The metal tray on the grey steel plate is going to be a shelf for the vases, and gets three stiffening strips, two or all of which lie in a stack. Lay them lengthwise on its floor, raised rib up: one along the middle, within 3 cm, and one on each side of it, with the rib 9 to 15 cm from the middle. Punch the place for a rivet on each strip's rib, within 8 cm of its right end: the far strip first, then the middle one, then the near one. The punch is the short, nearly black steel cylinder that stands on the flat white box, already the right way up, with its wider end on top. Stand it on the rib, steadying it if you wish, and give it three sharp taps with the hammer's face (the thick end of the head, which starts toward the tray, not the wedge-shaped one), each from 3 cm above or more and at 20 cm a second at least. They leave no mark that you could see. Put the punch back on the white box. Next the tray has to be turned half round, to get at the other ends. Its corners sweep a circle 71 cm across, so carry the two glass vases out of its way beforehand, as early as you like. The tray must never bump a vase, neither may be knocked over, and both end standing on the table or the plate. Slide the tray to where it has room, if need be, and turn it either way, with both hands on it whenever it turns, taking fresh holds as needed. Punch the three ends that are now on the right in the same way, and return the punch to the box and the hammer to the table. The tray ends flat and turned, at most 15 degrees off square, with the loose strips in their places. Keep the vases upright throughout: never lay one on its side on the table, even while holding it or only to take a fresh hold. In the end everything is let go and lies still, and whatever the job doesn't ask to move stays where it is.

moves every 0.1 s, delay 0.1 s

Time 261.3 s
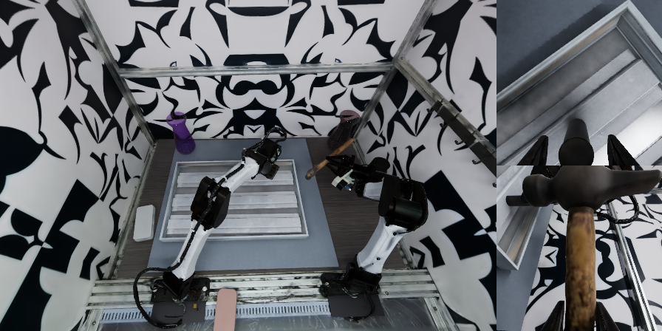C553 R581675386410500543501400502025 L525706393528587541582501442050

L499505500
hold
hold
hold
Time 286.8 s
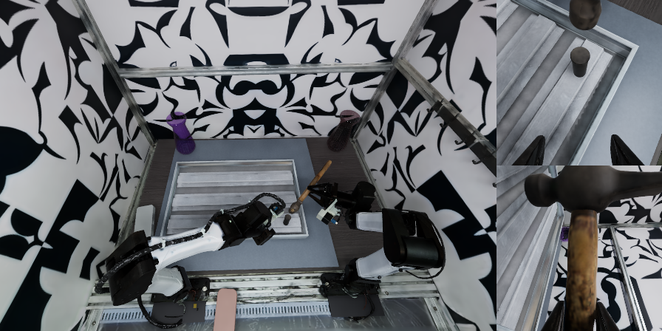C553 R557678351406504533498400505026 L520695322553577535553501415056

R500495499503499500490
R500495500503499500490
R500496500
R500496500
R500496500
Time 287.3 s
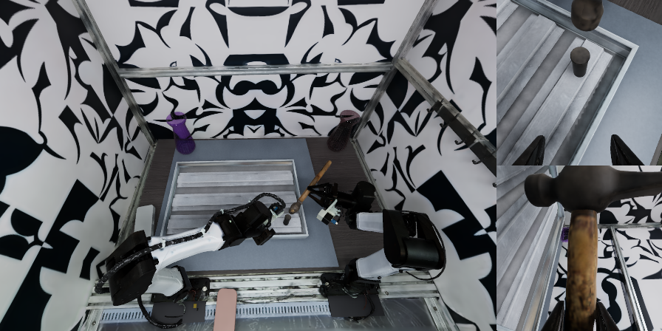C553 R557678351406504533498400506026 L520695322553577535553501415056

R500497501
R500497501
hold
hold
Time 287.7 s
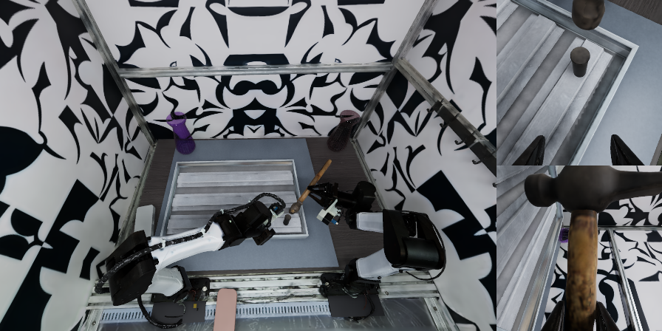C553 R556677351405503532497400503026 L520695322553577535553501415056

hold
hold
R502501501499502499490
R503502501498503499490
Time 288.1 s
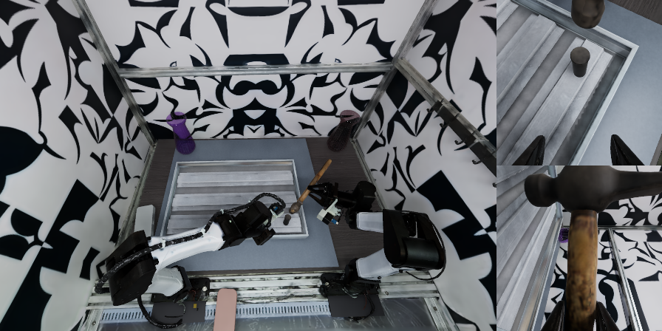C553 R556677351405503532498400503026 L520695322553577535553501415056

R506503500497507497490
R509505501495510496490
R515508502491516495490
R520513503486520495490
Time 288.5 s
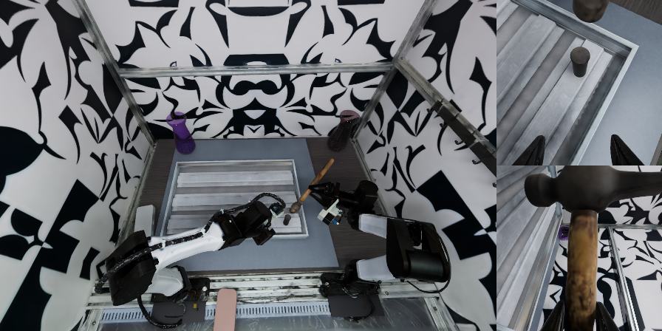C553 R557674350407505535495400502026 L520695322553577535553501415056

R526516502479525496490
R529519501474529498490
R532520499470531501490
R533522499467532503490
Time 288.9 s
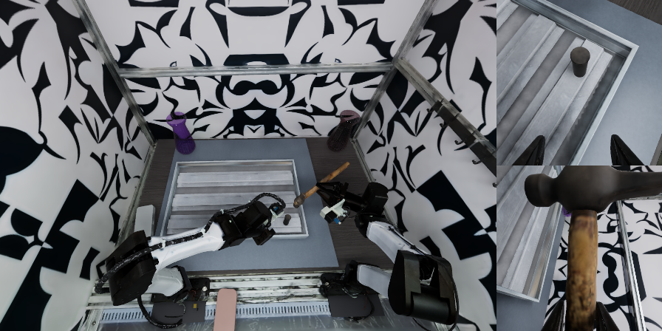C553 R565671351418512555494401513026 L520695322553577535553501415056

R535524499464532506490
R536522499462532508490
R538517499462532510490
R539512499464532510490
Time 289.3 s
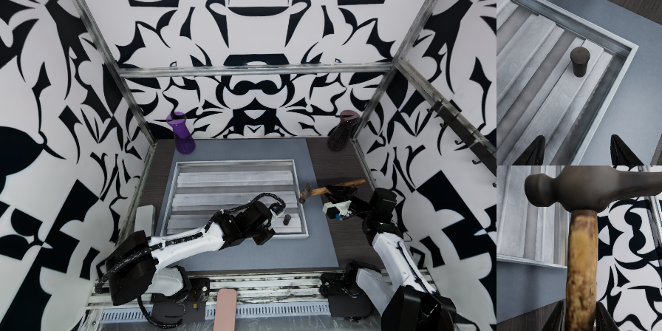C553 R574674350437528572507409541026 L520695322553577535553501415056

R541514497463532511490
R541518495462532511490
R542523493462532512490
R542528491461531512490
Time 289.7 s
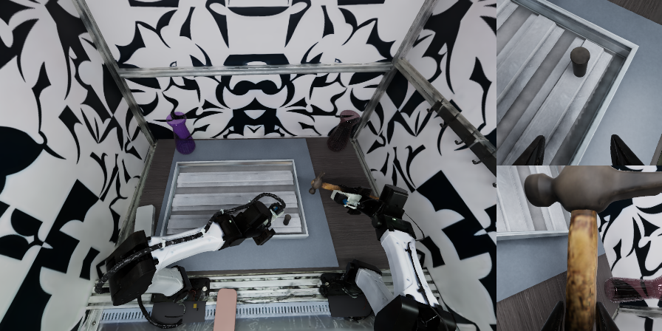C553 R587675350457547577531428562026 L520695322553577535553501415056

R544533489462532513490
R544535488463532513490
R545538487464532513490
R544539487466533513490
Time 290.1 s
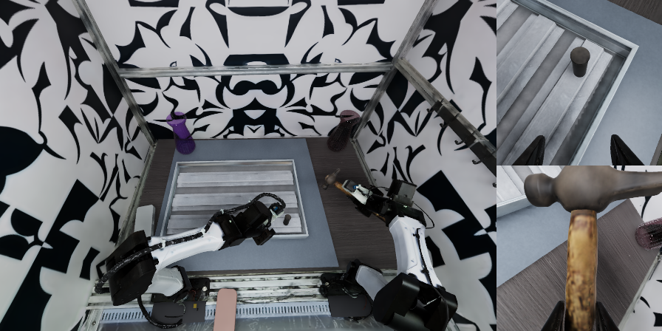C553 R599681349473567569557453568026 L520695322553577535553501415056

R545541487468534513490
R544541486470535514490
R542540486473536516490
R539538487475537517490
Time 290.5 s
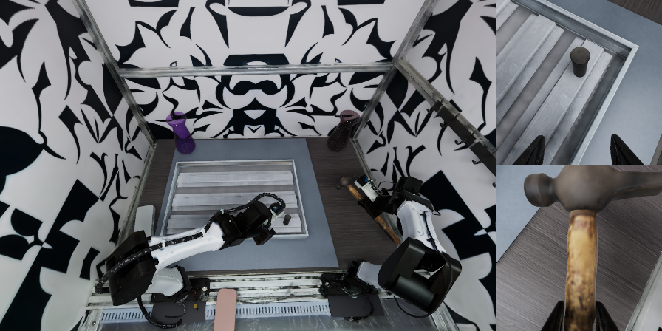C553 R616694347485585551585484551026 L520695322553577535553501415056

R531535487479538520490
R524532488483538522490
R513525489488534522490
R505520492492530521490
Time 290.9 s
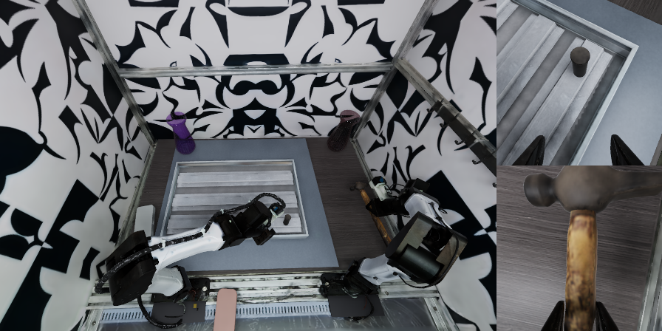C553 R628704345488591540599507516026 L520695322553577535553501415056

R498518495495520517490
R494520496497513513490
R489525496497506511490
R486529493497503510490
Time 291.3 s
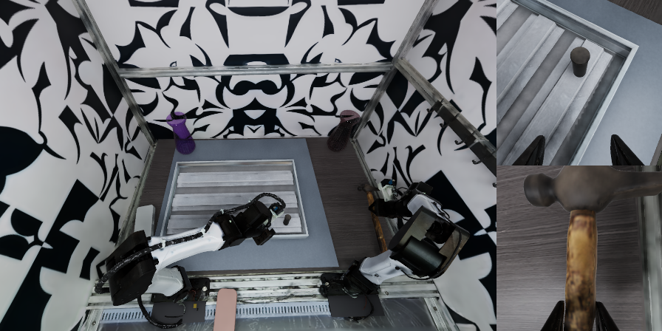C553 R633708346489591541599515494026 L520695322553577535553501415056

R485530491496501510490
R484528491497500509490
R485521492497499509490
R485515492497499508490
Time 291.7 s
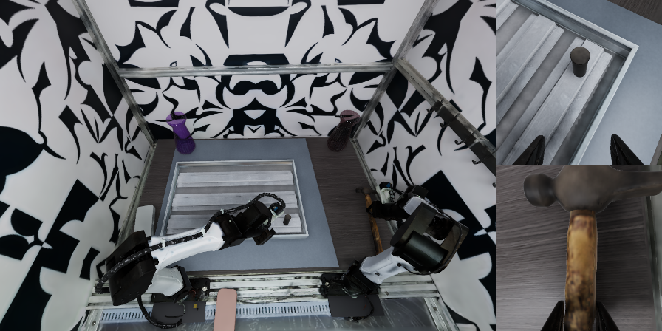C553 R633714346488591540598516491026 L520695322553577535553501415056

R485512492497499508490
R484511491497499508490
R484511490497499509490
R483512489496499509490
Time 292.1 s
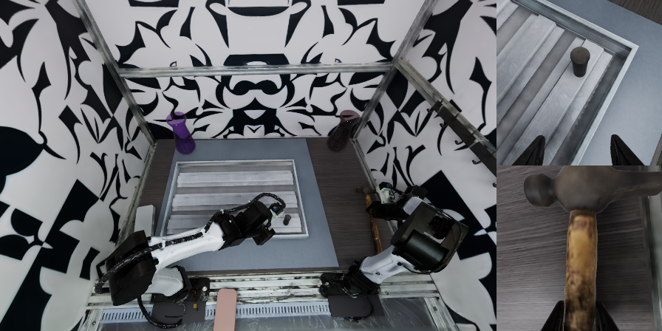C553 R633714346489590541598516491026 L520695322553577535553501415056

R484511490496499508490
R488508491497499506490
R492504494498499504490
R495501497
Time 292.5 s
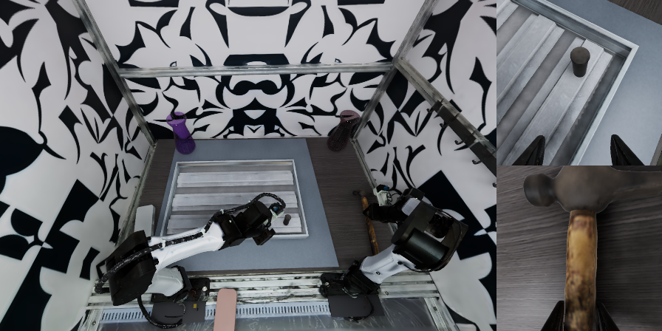C553 R630717345484591539597521491026 L520695322553577535553501415056

R498500498
hold
hold
hold
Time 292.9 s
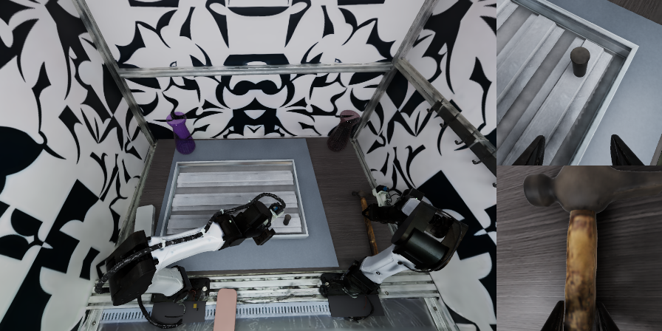C553 R629717344482590539597523491026 L520695322553577535553501415056

hold
hold
R500500500500500500523 L505501504499501501500
R500500500500500500523 L511502507498501503500
R501494500500500500520 L524503513496501507500
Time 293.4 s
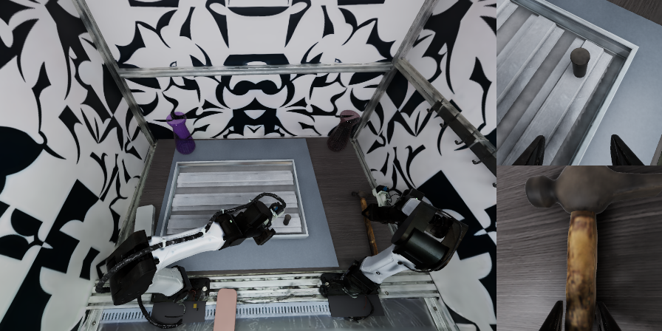C553 R629717344482590539597523492028 L520695322553577535553501415056

R502489499 L533504516493501510500
R503471498 L536510521493501511500
R503455498 L534518521493500512500
R499441494500509492513 L522531514494500510500
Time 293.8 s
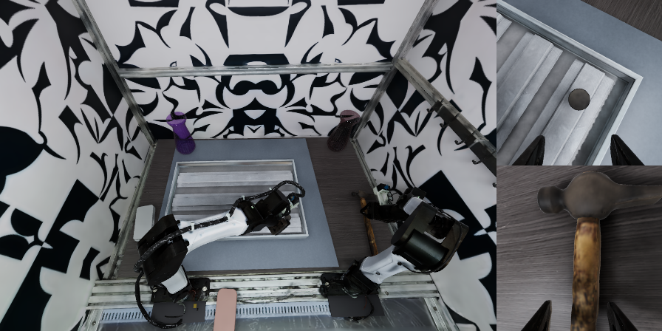C553 R629712345480589540597525492047 L534694330548582531553501415056

R493437488500518488512 L514538509495500507500
R486439478499526486506 L505534503497500505500
R486443475498530485500 L505524504
R493458474496531488500 L505511504
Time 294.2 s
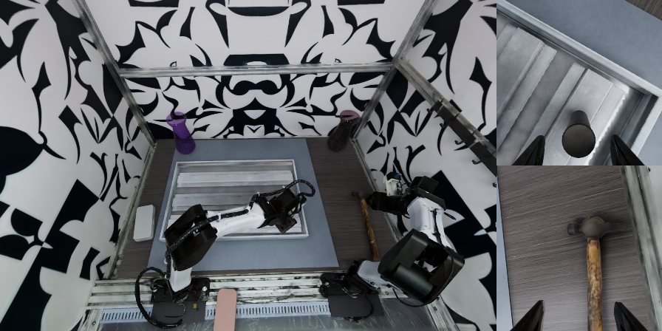C553 R625689345497587550598513483059 L539705333540588527553502415056

R500468477496530489500 L505504504
R508479482495525491500 L503502502
R511485486496520492500 L502502502
R513491490497515493500 L501503501
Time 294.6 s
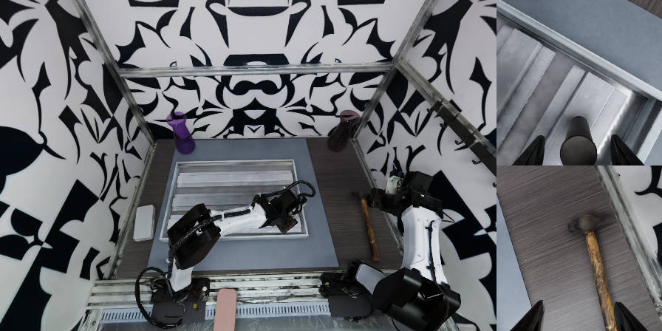C553 R620679340511586549594507466059 L540706334541587527553502415056

R512494493498511494500 L501503501
R512494496499508494500 L500503501
R511494497499506494500 L500502501
R511494498500506494500
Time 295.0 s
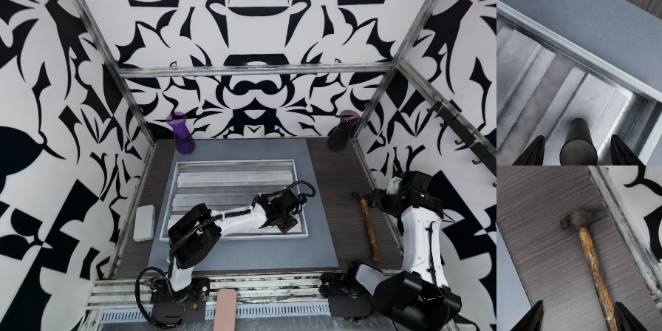C553 R621678338516588546591505458059 L540707334541587528553502415056

R510493499500505494500
R509493500500504494500
R507495500500503495500
R505497500500502497500
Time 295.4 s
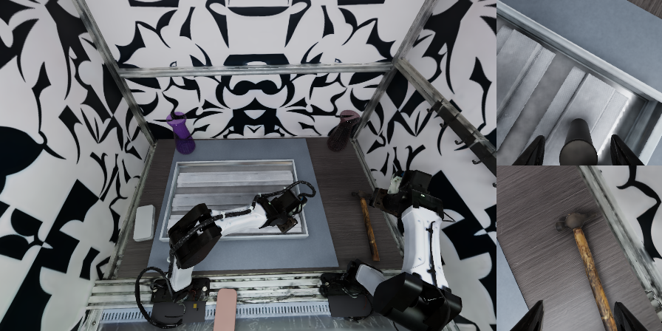C553 R622677338520587545590502456059 L540707334541587528553502415056

R503499500
hold
hold
hold
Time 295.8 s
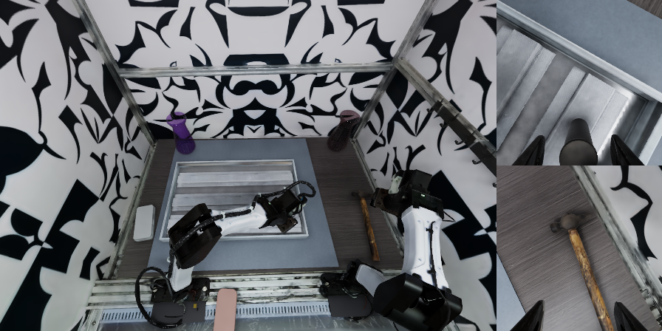C553 R623677337523587544589500454059 L540707334541587528553502415056

hold
L500500499500501500460
L500500499500501500460
L500500499500501500473
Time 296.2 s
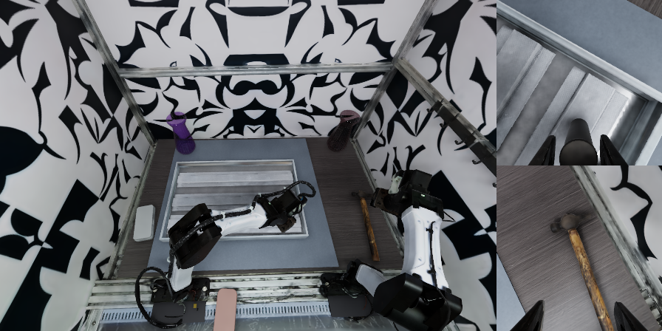C553 R623677337523587544589500454059 L540707334541587527553502415030

L499501500500500500487
L500500500499500500487
L500500499499500500487
L500492499
L500484499
L498472499500496500490
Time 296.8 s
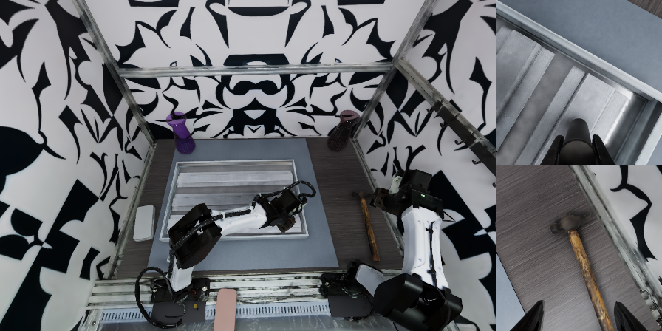C553 R623677338523587544589500454059 L540707334541587527553502415023

L498460501501493499490
L481458503502482498490
L462458503503472497490
L439462502504467497490
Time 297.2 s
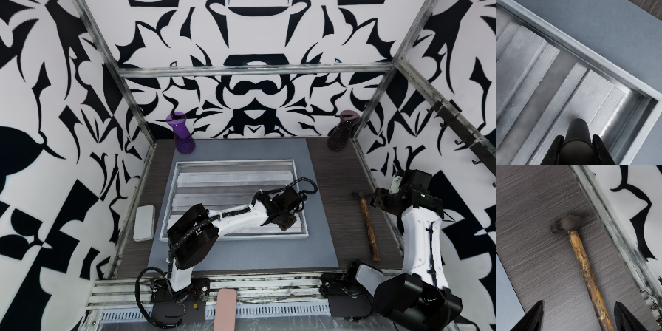C553 R623677338523587544589500454059 L539703333537589526556501417023

L425469503505466498490
L418478504504468499490
L416482508504469499490
L415485509505471499490
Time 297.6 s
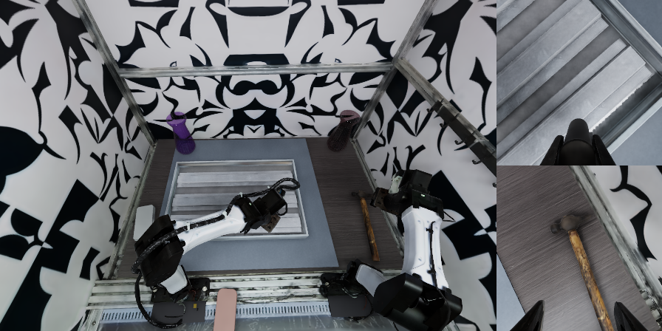C553 R623677338523587544589500454059 L517695332528588538579501438023

L416486507505474499490
L417488505505476499490
L418490503504477500490
L418492502504478501490
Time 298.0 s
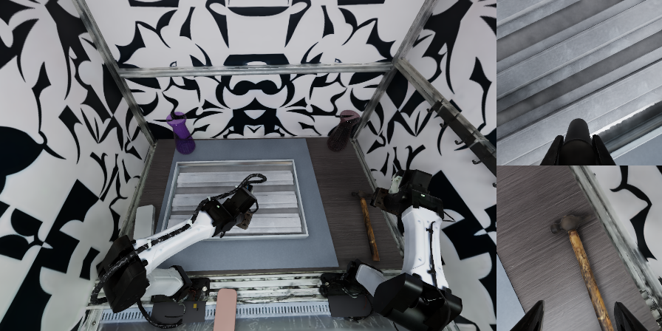C553 R623677338523587544589500454059 L491692333519587546592501460023

L418493501503480502490
L418495499503481502490
L420497497502483502490
L426499495501485502490
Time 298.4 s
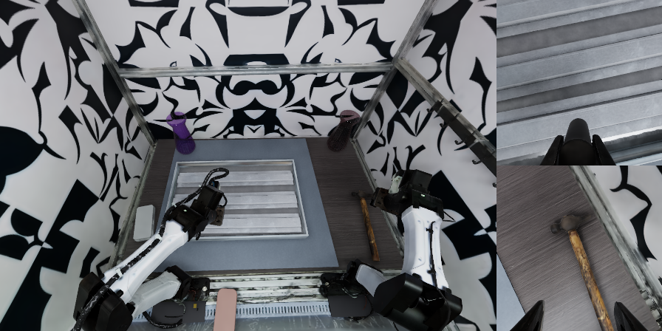C553 R623677338523587544589500454059 L468690335508585551598501482023

L431500495501487502490
L435500495501489501490
L437500495501490501490
L438500497501490501490
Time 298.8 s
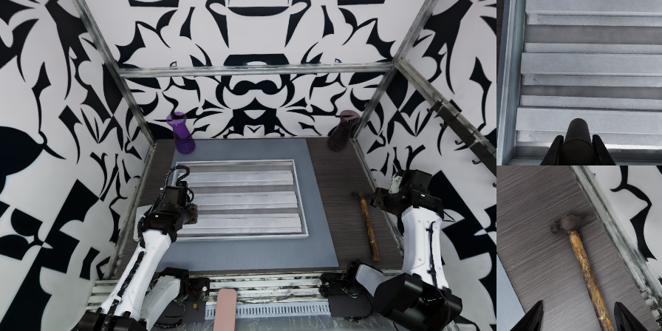C553 R623677338523587544589500454059 L439690335494585552600502508023

L439500498502490500490
L437500500503489500490
L434498504504488501490
L431495509507484502490
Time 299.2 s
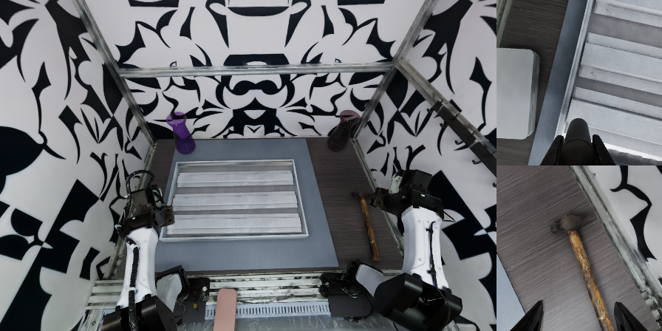C553 R623677338523587544589500454059 L416694331485588546596502528023

L428491513508481504490
L437490516510478505490
L446491515510476506490
L464494513509480506490
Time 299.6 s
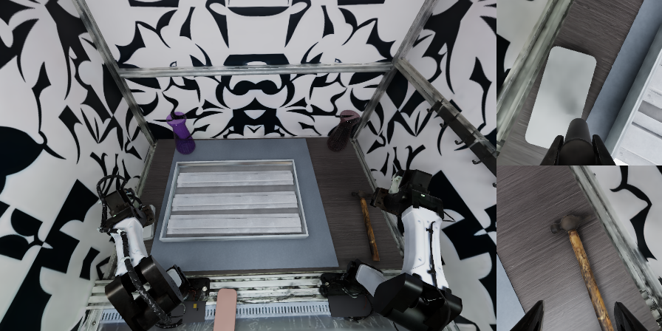C553 R623677338523587544589500454059 L397697331476588540587501548023

L475497510508483506490
L482498507507488506490
L487502505506492505490
L491502502504494504490
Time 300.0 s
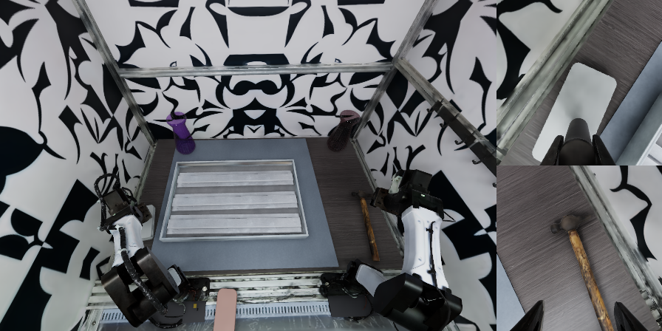C553 R623677338523587544589500454059 L391699333469586540580501560023

L493499502503496503490
L493495503504497503490
L493494503504497503490
L494495503503497503490
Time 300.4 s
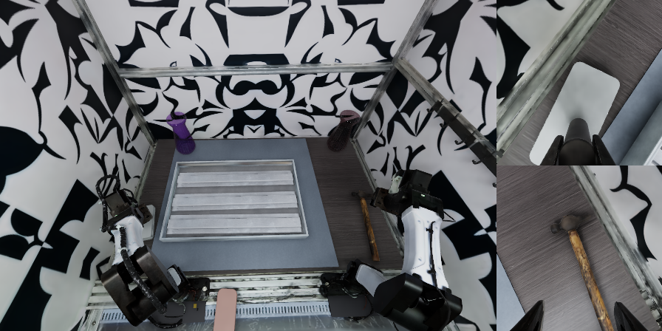C553 R623677338523587544589500454059 L391700333468586540579501561023

L494495503503497503490
L495496502503498503490
L496497501502498502490
L498498500
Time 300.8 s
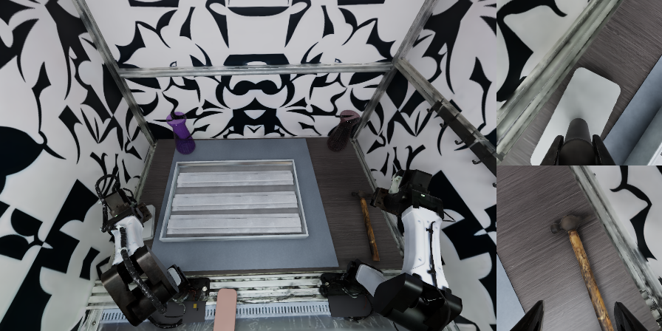C553 R623677338523587544589500454059 L389700334466584542578501562023

L499497500
L499497500
L500498500
L500498500
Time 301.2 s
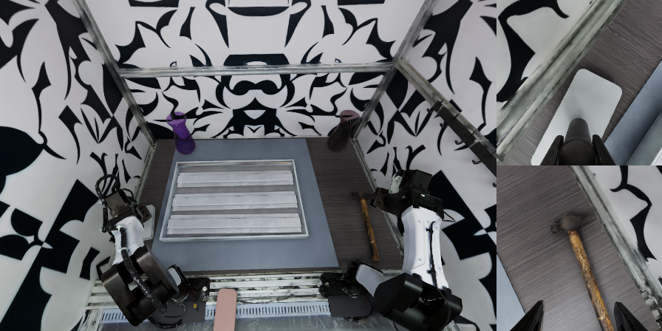C553 R623677338523587544589500454059 L389700334465584542578501563023

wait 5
L501505500498501499490
L501509499497501498490
L502513499496500497490
L502517498495500496490
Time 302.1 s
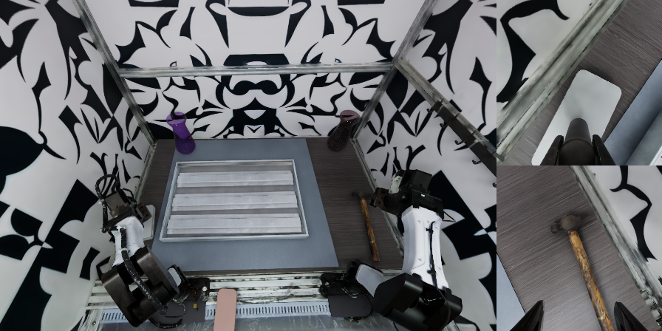C553 R623677338523587544589500454059 L389699334465584542578501563023

L502517498495500496490
L501514498496500497490
L501504500498501499529
L500497501501501501529
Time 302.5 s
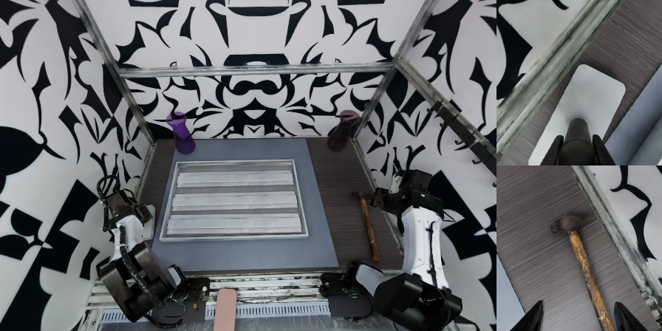C553 R623677338523587544589500454059 L389702333467586539578501563027

L502491499500501501520
L504487496
L508476491498501498509
L510465487496501497509
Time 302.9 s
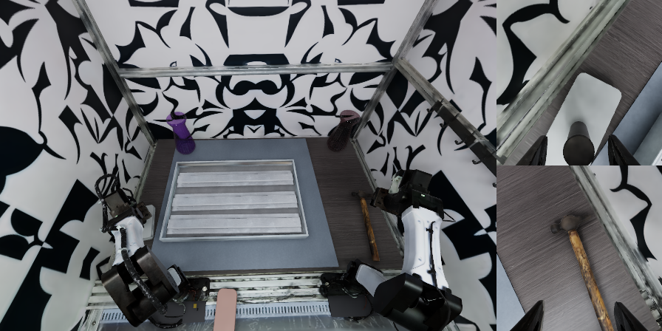C553 R623677338523587544589500454059 L388698334464583543578501563053

L524459487494505496500
L537462487492510494500
L547475486489512492500
L549485485488512492500
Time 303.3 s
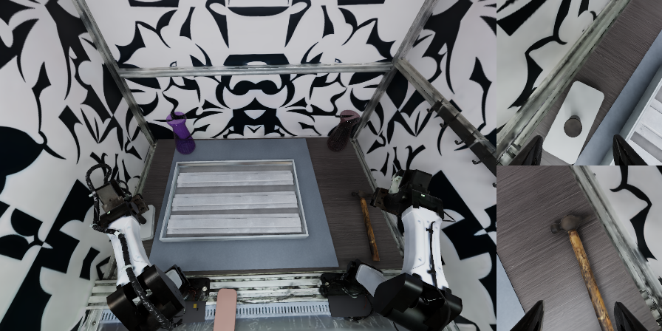C553 R623677338523587544589500454059 L392681334463580548580501560060

L540495484488509492500
L529500484489506493500
L517504486490503494500
L511506489491501495500
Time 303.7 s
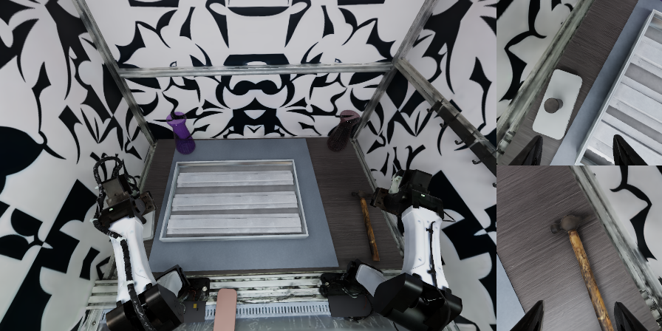C553 R623677338523587544589500454059 L403675333471583548586501551060

L508506491493501496500
L506506492494500496500
L505506493494500497500
L505506493494500497500
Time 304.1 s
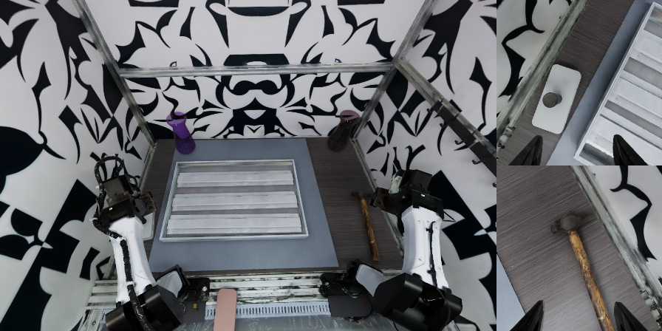C553 R623677338523587544589500454059 L404675332472584546586501550060

L504505495495500497500
L503505496496500498500
L502504498
L501503499
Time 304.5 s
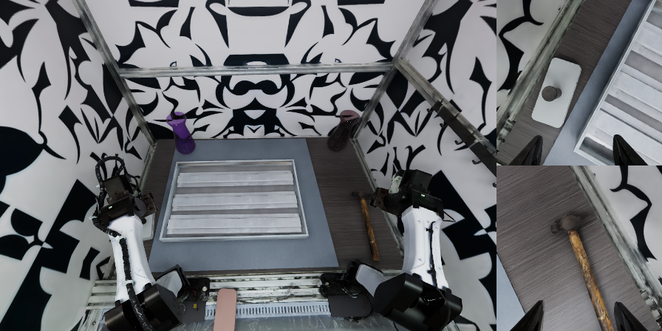C553 R623677338523587544589500454059 L405676331474587542586501550060

hold
hold
hold
hold
